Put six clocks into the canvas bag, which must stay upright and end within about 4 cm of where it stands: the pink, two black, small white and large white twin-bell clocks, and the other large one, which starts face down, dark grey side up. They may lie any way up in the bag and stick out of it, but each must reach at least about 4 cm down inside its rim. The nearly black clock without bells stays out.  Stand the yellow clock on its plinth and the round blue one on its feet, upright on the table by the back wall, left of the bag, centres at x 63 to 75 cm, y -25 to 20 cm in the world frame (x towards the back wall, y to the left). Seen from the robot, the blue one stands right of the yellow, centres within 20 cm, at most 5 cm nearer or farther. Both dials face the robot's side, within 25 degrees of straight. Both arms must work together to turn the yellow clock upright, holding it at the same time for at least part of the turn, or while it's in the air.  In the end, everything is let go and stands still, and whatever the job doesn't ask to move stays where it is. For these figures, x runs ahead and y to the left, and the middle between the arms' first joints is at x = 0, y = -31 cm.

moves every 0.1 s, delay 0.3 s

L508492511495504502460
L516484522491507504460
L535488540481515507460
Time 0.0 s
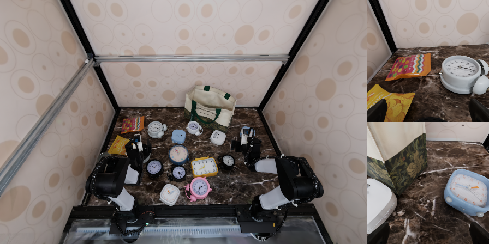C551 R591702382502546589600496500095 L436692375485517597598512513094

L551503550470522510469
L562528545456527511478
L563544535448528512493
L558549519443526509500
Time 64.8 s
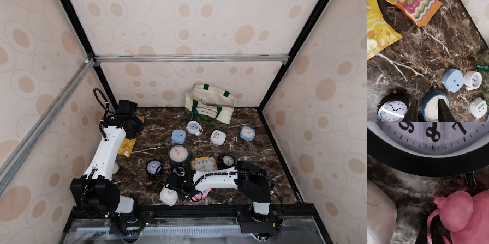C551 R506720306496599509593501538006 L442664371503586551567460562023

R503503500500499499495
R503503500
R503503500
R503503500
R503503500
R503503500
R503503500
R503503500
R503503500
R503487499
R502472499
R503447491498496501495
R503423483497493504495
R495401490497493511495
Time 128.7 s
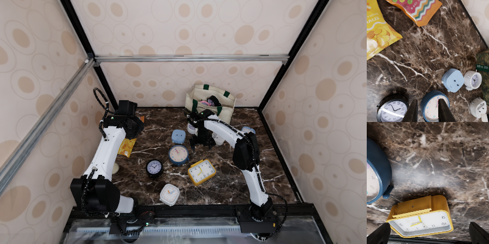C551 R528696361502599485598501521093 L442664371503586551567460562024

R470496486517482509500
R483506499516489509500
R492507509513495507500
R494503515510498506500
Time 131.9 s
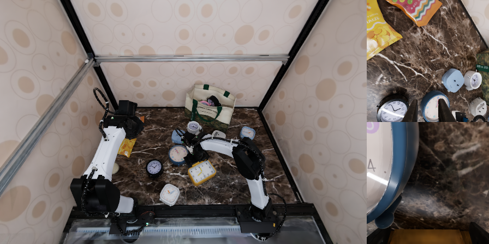C551 R521718350499600501588501548093 L442664371503586551567460563024

R500501498
hold
hold
hold
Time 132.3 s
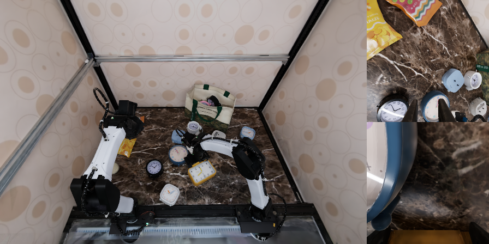C551 R521718350499600501588500548093 L442664371503586551567460563024

hold
hold
R500500499500500500460
R500500499500500500460
R500500500500500500460
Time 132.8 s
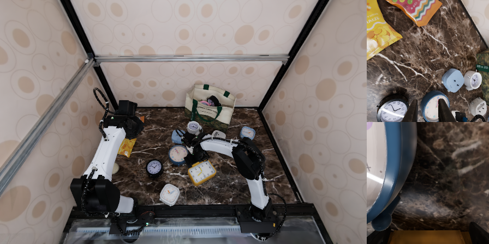C551 R521718349499600501588500547093 L442664371503586551567460563024

R500500499500500500460
R500500500500500500460
hold
hold
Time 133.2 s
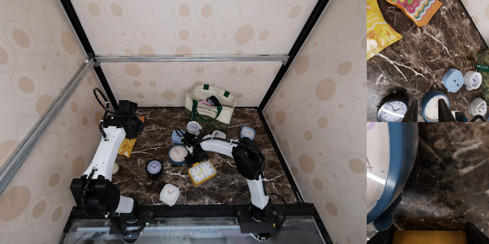C551 R521718349499600501588500547083 L442664371503586551567460563024

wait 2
R500486500 L501497502497493492540
R500471500501500501490 L502495504494486484540
R491449508507502507490 L504489505490478475535
R482429517512504512490 L503487504487472469515
R475414524519507519490 L503486500483468465508
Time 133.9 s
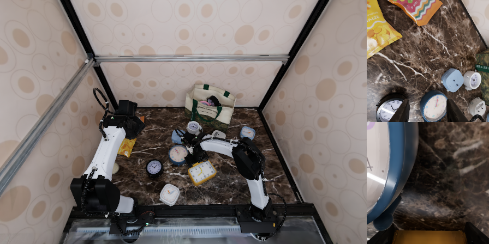C551 R521718349499600500588500547083 L443663372504586551565459564053

R473409526522509523490 L505486496480467463500
R476411524523513526490 L506488493478467463500
R474412526524515529490 L507489491477467463500
R470411531525519534490 L509492492478470466500
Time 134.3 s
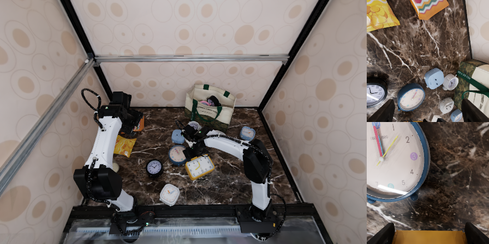C551 R516700353488599512590506544083 L441657376515588546532452581077

R468410534526521538490 L510492494479473469500
R462420540524524540490 L514502496481478474500
R458432545522525540490 L515511497483482478500
R451460552519527539490 L512513495487488485500
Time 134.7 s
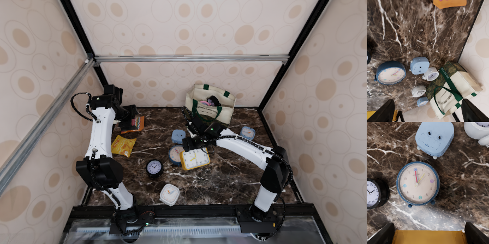C551 R511677358467588535592521534083 L441653377530587539490462592077

R447482558518529540490 L508511495491493490500
R442509563519531540490 L505508497494496493500
R442524565520533540490 L504506498496498495500
R446516558523534542490 L504504498497499496500
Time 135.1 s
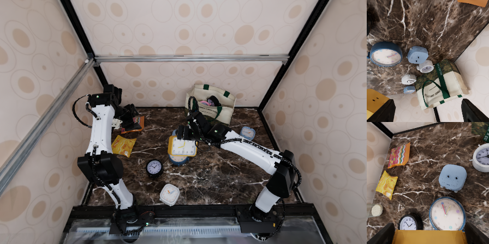C551 R500662368452566558587546519083 L444654377539585535469476592077

R452498551526535545490 L503504498497499497500
R464479538526532545490 L502504498497500497500
R473476526522528544490 L501503498498500498500
R487480515517524539490 L501503498
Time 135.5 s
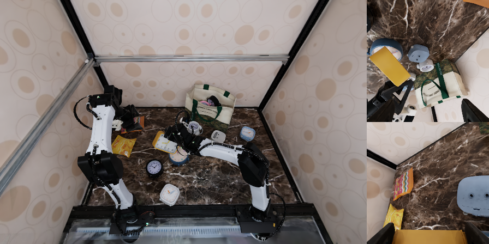C551 R483681382458546578576565502083 L445654376540585534466479592077

R496477511515521537490 L500503498
R502470510513515530490 L500502499
R502468509511510524490
R502470509508507518490
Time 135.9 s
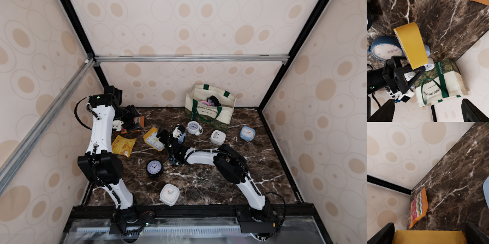C551 R474687387469524592556583497083 L445655376542584533466481592077

R500475507507505513490
R499480507506503511490
R498480506506503510490
R498483505505502509490
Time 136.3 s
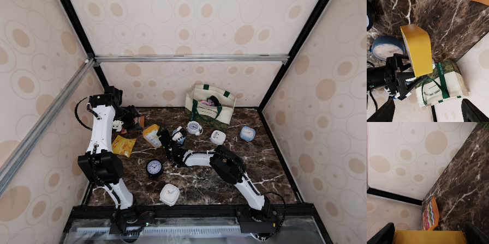C551 R474684387474515596543590498083 L445655376542585533466482592077

R499489504503501506490
R500495502502500503490
hold
hold
